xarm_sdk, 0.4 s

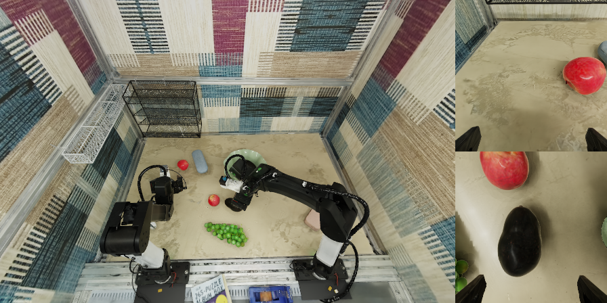R 266 -4 98, 14 23 -96, 91 -42 4, 83. L 384 342 71, 87 23 -43, 21 -97 -10, 93. Camera -113 59 882, 63 -1 -77, -2 -100 0
right.set_servo_cartesian([266.5, -4.5, 97.8, 177.9, -15.5, 65.6])
right.set_gripper_position(762)
left.set_servo_cartesian([384.2, 342.3, 71.4, -166.7, -63.6, 0.0])
left.set_gripper_position(850)

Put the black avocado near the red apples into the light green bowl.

right.set_servo_cartesian([253.8, -0.6, 87.7, 179.8, -15.7, 64.7])
right.set_gripper_position(771)
left.set_servo_cartesian([384.3, 342.3, 71.6, -166.7, -63.6, 0.0])
